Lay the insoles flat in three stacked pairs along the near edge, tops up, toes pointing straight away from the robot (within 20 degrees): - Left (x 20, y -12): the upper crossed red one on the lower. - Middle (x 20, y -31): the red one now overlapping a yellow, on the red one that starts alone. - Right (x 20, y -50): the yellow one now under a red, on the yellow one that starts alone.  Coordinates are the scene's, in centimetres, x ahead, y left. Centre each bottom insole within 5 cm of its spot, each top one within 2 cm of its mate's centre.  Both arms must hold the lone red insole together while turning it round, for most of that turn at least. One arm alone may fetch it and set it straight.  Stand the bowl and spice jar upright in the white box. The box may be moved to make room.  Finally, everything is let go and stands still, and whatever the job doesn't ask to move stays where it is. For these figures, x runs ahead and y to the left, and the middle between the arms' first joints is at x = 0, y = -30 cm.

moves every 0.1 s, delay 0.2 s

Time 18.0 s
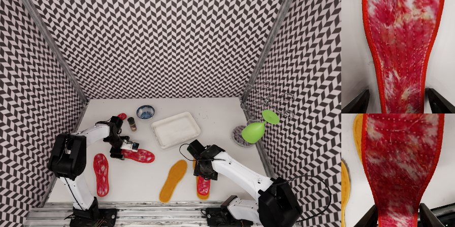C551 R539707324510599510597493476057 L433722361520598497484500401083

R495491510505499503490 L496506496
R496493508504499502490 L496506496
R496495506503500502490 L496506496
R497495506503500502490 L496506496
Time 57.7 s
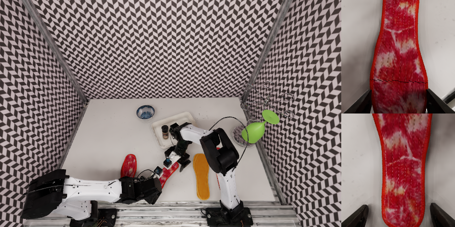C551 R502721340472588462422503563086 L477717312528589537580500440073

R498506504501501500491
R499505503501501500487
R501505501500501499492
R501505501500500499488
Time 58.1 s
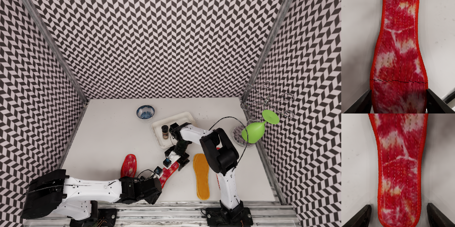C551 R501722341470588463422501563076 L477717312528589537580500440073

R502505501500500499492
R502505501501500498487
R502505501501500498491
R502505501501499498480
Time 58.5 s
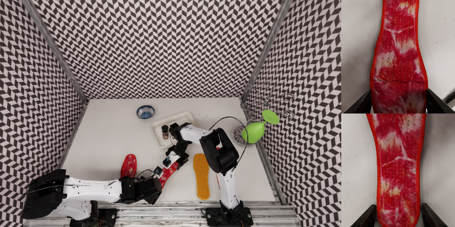C551 R500722341470588463423501564060 L477717312528589537580500440073

R502504501501499498483
R502504501501499498484
R502504501501499498484
R502504501501499498484
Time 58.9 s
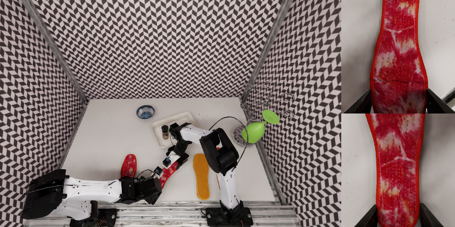C551 R500722341470588463423501564055 L477717312528589537580500440073

R502504501
R502504501
R502504501
R502504501
R502504501
R503497499501502499490 L500494501500502500490
R503489498501504499490 L500489501500504500490
R507485496501508498490 L499486503499508500490
R511482494501512498490 L498485503499513500490
R515478492502519498490 L497486506499519501490
R516475490502522500490 L496487509500523502490
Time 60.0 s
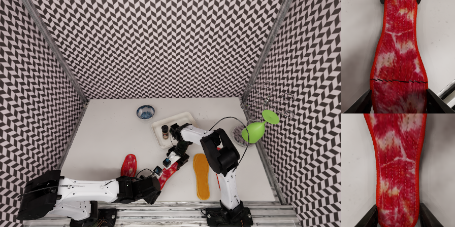C551 R501721340469588463426502567055 L477715312531588536577499437073

R517476489503527501490 L494493512501528503490
R516481488503529501490 L493498515501531504490
R515486485503531501490 L494501516501532503490
R513488484503531502490 L495502517502533503490
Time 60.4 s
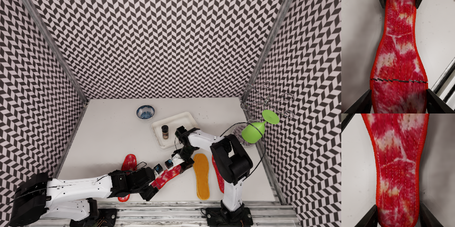C551 R506718335464589471444504583055 L477711314540588527560497420073

R512489483503532501490 L497501518502533502490
R511490483503532501490 L499502519502533502490
R509491484502532500490 L500502520501533502490
R507492482502532500490 L501502519501532502490
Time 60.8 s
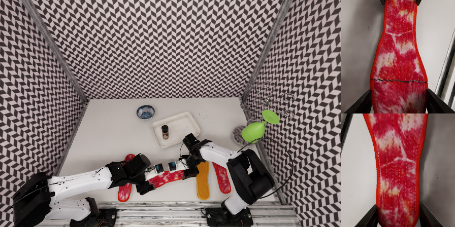C551 R511717328456588485474503597055 L476710318546588513530498405073

R505493482502532500490 L502502519501533501490
R503493481502533500490 L504501519501533500490
R501493482502533500490 L505501520501533500490
R499493482502533500490 L506501520501532500490
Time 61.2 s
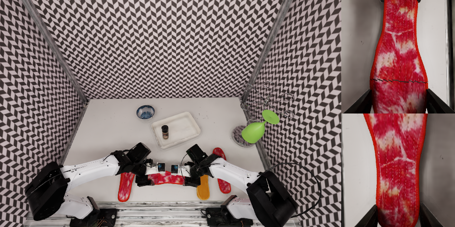C551 R514717321454589501507503600055 L477711323547588497497498400073

R498494482502533501490 L508500520500532499490
R497494483502532501490 L509500520500532499490
R495495485502532501490 L510502520499532499490
R493496485502532501490 L510503518499531499490
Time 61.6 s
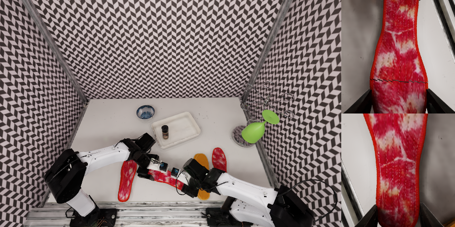C551 R514717313460590516541502591055 L480711329542589483464499407073

R491498486503531501490 L511506516498531499490
R490499486503531501490 L512507515497530499490
R488498489503529501490 L511509514498528500490
R486496490503526502490 L510509512498526501490
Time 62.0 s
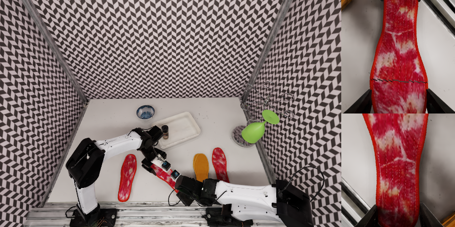C551 R511718308469590530570500572055 L485712334535589470434501425073

R488496491502521502490 L507509509498521501490
R489496493501518502490 L505510507498518502490
R490496494500512502490 L501511505498512503490
R491497495500509502490 L499512504498509504490
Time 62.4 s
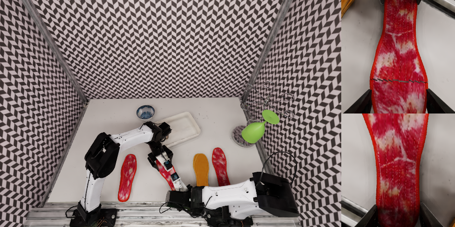C551 R508720305480589541587498549055 L490714337527588461415503447073

R494495496500504502490 L497510503498504504521
R495494497499502502490 L495508502498502504521
R496494497 L495507501497500503516
R496494497 L494508499496500503500
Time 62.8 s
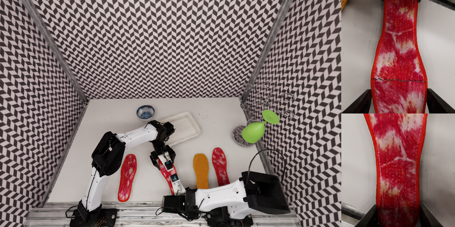C551 R507721304483589543592498540055 L492715339523589460411503455084

R496494497 L495507498496500503500
R496494498 L495507498496500503500
R496494498 L494507498496500503500
R495494499 L494505498497500502500
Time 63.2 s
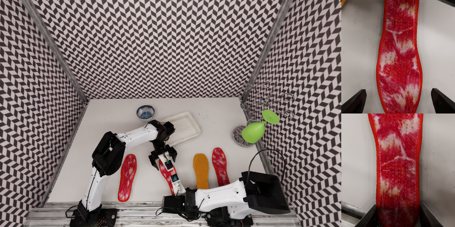C551 R507721304484589543592498540055 L492715339522589460410503456092

R494494501501499503490 L496501498
R494495502501500503490 L498499498
R495495502501500503490 L500499498
R495495502501500503490
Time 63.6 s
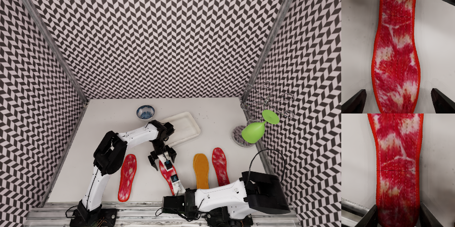C551 R507721303485590541592497540055 L490717339521588458410500456092

R496496502501500503490
R497497502
R497499502
R498500501
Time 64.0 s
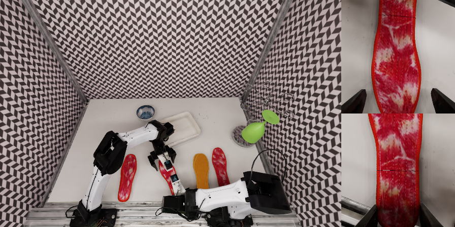C551 R507720303483590541592498540055 L490717339520588458410499456092

hold
hold
hold
hold
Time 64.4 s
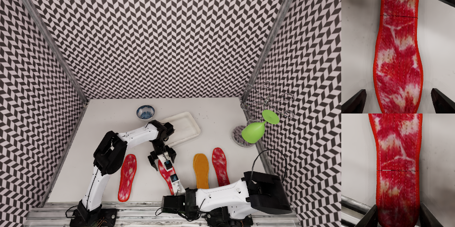C551 R506720303482589541592500540055 L490717339520588458410499456092

hold
hold
hold
R502500501
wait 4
L499496501
L498493503500499500500
R496501501500503499490 L493486513501495499500
R492501501500507499490 L487480524503491497500
R479500503500515500490 L477475543506485495489
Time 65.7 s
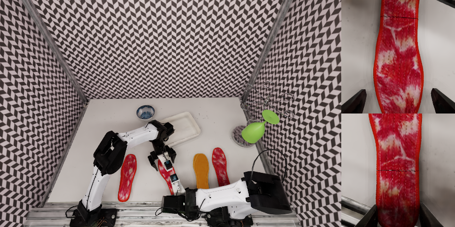C551 R506720303482589542592500540055 L490717339520588458410499455092

R468498504500523501490 L470471557509481493489
R463499505500528501490 L467470566512477492486
R465500505500531501490 L467471571514476491492
R479503503500526500490 L469473573515476492487
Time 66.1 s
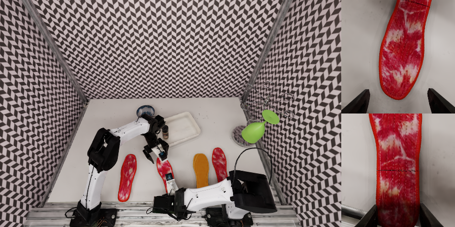C551 R498720304488589544596499529055 L481713351529589464418503442080

R492505502500521499490 L470473575516475492491
R504506501500514498490 L470473576517475493487
R508505500500509497490 L468473577517474494492
R507504500500505497525 L467473578517474495488
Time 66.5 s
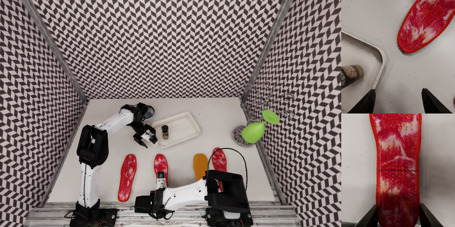C551 R487720306496589546600502507055 L469708372541590483436515424064

R505503500500503498525 L466475579517473497491
R504503500501503498518 L468483573515475498489
R504504500500502498500 L469492567512476500493
R504499500 L475499552509481501494
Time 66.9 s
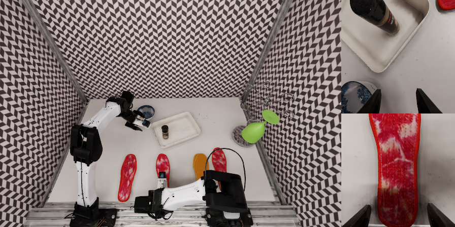C551 R488720306498589546600501502078 L458699394547588509459531414049

R502492499 L480499541507485502500
R506482501 L488499528506490502500
R511473503 L492498520505493502500
R528468509497500500500 L494500515504495502500
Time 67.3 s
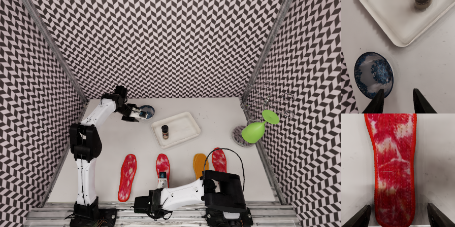C551 R489720306500589546600499501079 L451697406546586522473537411042

R541465514495500501500 L494501514504496502500
R562473521492500500500 L494501514504496502500
R577484520489498497500 L494501513504496502500
R582491519487495496500 L495501512503497502500
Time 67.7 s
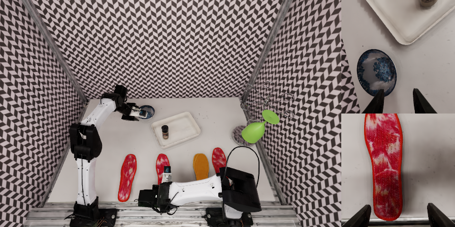C551 R495710310499589546600503498079 L450697407545586523475537410042

R580493517485493497500 L496500509502498501500
R576494515485491498500 L498500505
R574495513485489498500
R572496511484486498505
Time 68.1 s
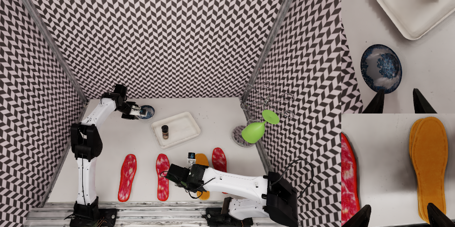C551 R522704321502592538599502490079 L449697410543586527477539411042

R569496511484484499505
R559497509485482501500
R546493511488480504500
R526492512493479506500
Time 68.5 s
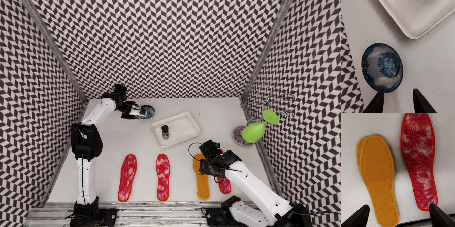C551 R551702328508597524598496483083 L449697411543586528478540411042

R514493511496481506500
R501496506499484506500
R494496504501488506500
R491497503502491506500
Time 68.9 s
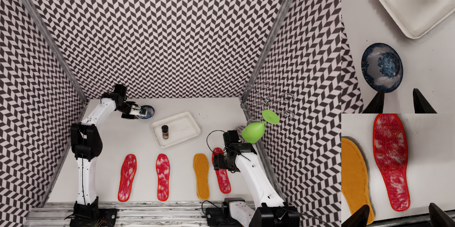C551 R565700331506599514599495491083 L449697411543586528478540411042

R491497503502494506500
R492497504503496505500
R493497504503496505500
R494497504503497504500
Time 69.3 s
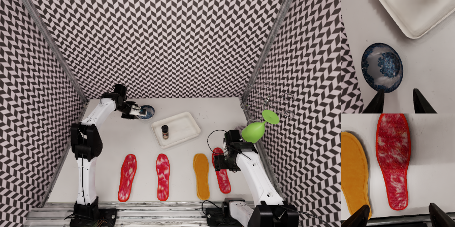C551 R564700331504599513600496498083 L449697411543586528478540411042

R496497504503498503500
R497497504503499502500
R499497504
R500498503
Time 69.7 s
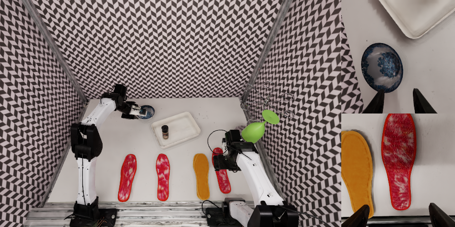C551 R563700331500599513600500501083 L449697411543586528478540411042

R501499502
hold
hold
hold
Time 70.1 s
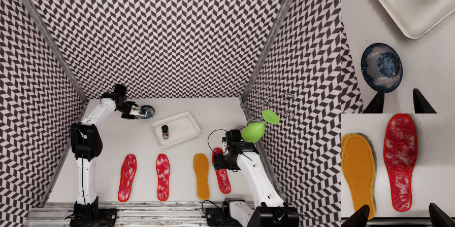C551 R563699332499599515600501501083 L449697411543586527477539411042

hold
R501507500 L502506500
R501513500 L503511502
R502530498499499499500 L506521506
R502546495 L509528510
R503551495497498499500 L511534513
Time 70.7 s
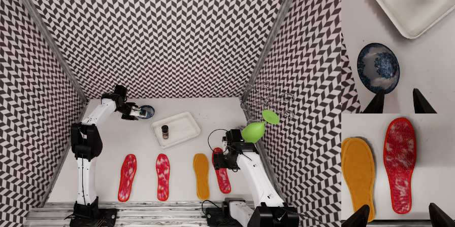C551 R563700333499598517600501501083 L449699410542587526477538410042

R503548499 L513537512
R502538503 L515532512
R501531503 L516526512
R501523503 L513519511
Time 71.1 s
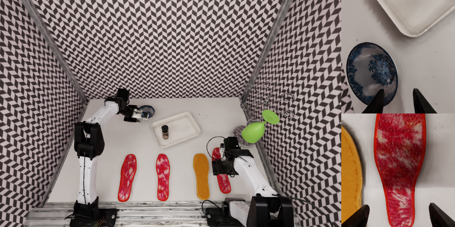C551 R563714330499599514600500502083 L450708412543587526477538410042

R501520501 L510515510
R501517498 L506509509
R500515495 L504505507
R500512493 L504503507502499501488
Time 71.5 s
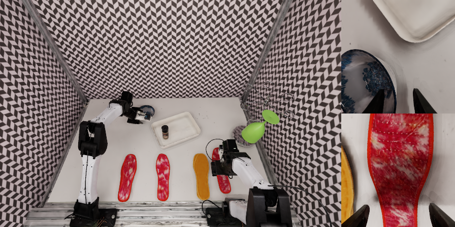C551 R564719333500599517600500503083 L453713413543586525477538410042

R500510492 L504503506502499501488
R500510491496500500494 L503503506502499501479
R500510490496500500494 L503503505502499501484
R500510490496500500489 L502504505501499501476
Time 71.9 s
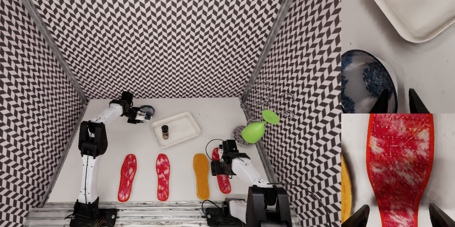C551 R564720334500598519600500503082 L454714414543586526477539411028

R500508491496500500492 L501504503500499501484
R500505495498500500488 L500502502500499501495
R500504495498500500492 L500502501
R501504495498500500488 L499502500
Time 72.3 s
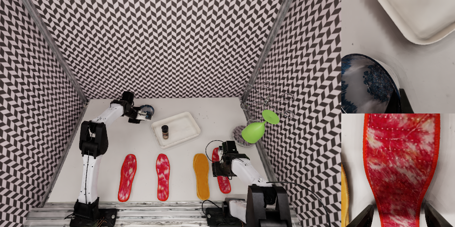C551 R563722332499599517600500503069 L455714415543586528478540411005

R500504495498500500492 L499502500
R500504494498500500480 L499497500
R500504494498500500482 L499491500
R500499494497500500483 L499477499
